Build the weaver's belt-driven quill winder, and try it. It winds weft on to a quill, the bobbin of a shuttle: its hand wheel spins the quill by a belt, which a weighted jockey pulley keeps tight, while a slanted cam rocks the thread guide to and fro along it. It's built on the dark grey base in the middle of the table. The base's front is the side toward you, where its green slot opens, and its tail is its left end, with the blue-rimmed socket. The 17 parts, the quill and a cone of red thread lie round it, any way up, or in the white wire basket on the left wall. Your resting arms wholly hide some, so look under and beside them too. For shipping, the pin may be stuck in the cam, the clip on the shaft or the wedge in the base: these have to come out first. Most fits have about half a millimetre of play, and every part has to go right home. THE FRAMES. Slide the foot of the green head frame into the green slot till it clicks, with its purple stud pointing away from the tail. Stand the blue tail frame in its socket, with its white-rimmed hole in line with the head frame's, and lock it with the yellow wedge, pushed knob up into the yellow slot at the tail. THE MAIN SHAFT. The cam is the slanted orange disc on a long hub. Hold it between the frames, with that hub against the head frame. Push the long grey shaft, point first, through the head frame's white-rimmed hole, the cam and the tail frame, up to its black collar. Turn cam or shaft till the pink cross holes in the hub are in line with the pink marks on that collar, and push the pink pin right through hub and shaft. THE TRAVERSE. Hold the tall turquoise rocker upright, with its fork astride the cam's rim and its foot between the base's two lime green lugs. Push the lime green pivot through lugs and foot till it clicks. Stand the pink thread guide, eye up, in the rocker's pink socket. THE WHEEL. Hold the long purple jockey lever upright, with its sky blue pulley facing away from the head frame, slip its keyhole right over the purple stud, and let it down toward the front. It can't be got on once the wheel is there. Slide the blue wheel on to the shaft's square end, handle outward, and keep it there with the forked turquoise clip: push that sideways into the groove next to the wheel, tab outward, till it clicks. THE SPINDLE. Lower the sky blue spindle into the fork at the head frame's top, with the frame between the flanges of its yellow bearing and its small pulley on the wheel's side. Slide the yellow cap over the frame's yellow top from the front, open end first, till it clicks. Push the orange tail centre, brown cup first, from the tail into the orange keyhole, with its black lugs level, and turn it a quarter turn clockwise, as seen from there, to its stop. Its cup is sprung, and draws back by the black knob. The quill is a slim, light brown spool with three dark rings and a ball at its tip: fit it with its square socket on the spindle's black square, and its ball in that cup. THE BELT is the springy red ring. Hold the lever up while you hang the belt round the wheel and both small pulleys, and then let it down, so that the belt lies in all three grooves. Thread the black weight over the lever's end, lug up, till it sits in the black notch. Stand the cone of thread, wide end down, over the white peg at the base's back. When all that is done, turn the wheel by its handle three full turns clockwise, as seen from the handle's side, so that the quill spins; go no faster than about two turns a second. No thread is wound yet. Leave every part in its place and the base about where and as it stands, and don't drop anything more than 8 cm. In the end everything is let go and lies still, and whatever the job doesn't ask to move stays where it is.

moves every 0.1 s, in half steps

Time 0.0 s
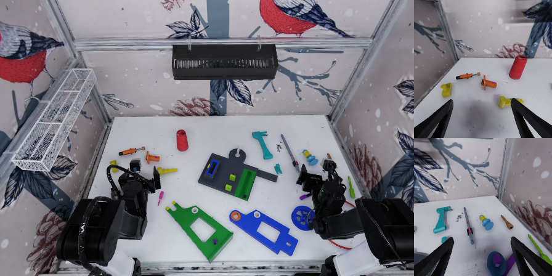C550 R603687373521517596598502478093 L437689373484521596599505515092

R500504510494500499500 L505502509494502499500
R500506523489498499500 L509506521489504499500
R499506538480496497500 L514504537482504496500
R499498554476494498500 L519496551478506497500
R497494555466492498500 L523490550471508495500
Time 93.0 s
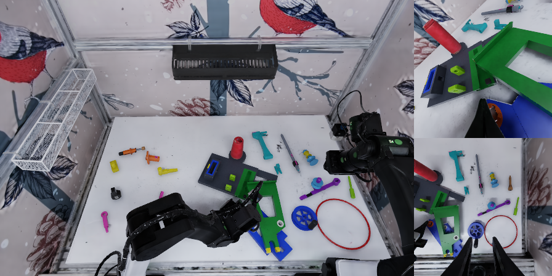C550 R599657354499591542600501499037 L529708349523554581574544449000

R472530506491496505516 L483492485497496500500
R452558507483496508509 L469470509492492499500
R435582510479496511500 L454456533486486498500
R418606505473498514500 L436432564479482496500
R409616499471500515500 L424414588474478492500
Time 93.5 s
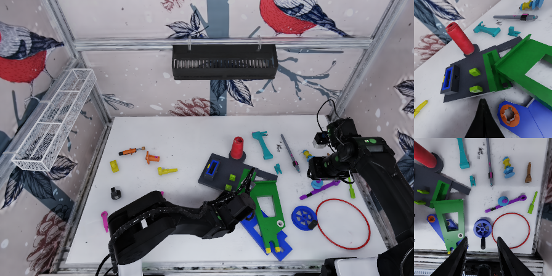C550 R589670353494596528600505503049 L522697356518556581581538456000

R401620486470502513500 L409404582470480490500
R401620476470504510500 L400406567465484491500
R412610467473506508500 L386420539461486492500
R421600463475506507500 L377428524458486492500
R440584468481508505500 L368438498457486493500
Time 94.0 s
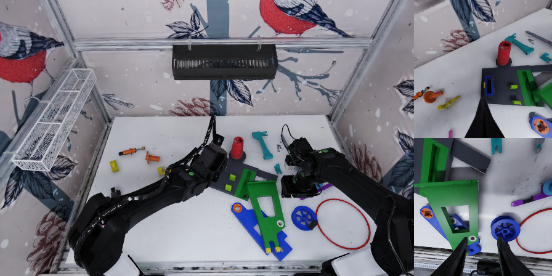C550 R572693346492599507600508503049 L498672373509563577592524469000

R452572474484506505500 L361442480455484491500
R468560484490506503500 L356454457453482491500
R477554493494506502500 L354464441450480488500
R484536495 L359484419447478487500
R488522497 L366496404445476487500
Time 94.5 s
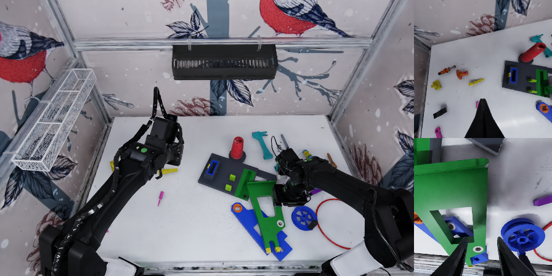C550 R568702343491600503600509500049 L466658369499576565598512487000

R490510497 L392508396446478486500
R492508496 L412510399449480483500
R492508493 L443512410458486484500
R494508492 L462512421463490485500
R497508492 L489510446473498488500
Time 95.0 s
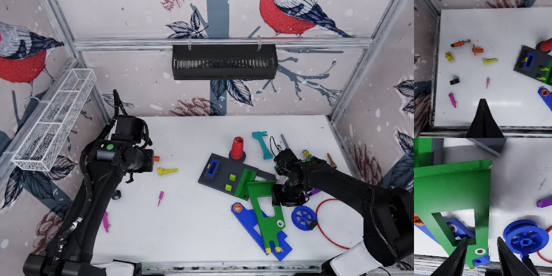C550 R567703343491600503600509500049 L447657355494588547600505503000

R499504496 L503508465481502489500
L513504480488504491500
L512502486491504492500
L510500490492504493500
L510500493492504493500
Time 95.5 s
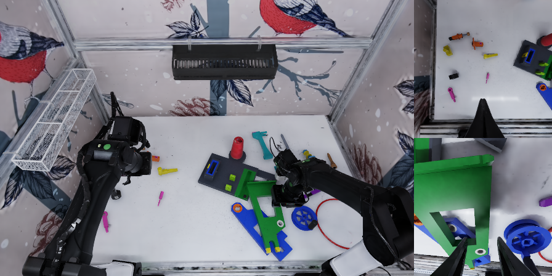C550 R567704343491600502600509499049 L447658352497590543600503502000

L508500494494502495500
L505504496
L502508499
L501508502
L501504504
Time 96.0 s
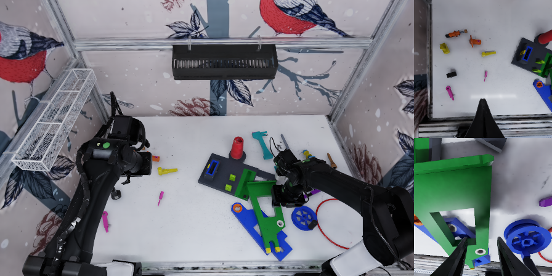C550 R567704343491600502600509499049 L448658351499592540600501502000

L500500503
hold
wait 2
R498510501
R498522504503498500500
R498530504
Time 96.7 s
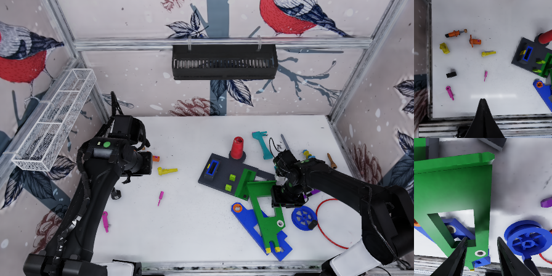C550 R567705343491600502600509499049 L448658351499592540600501502000

R496532505
R495526509
R494520512
R495518509
R495520506
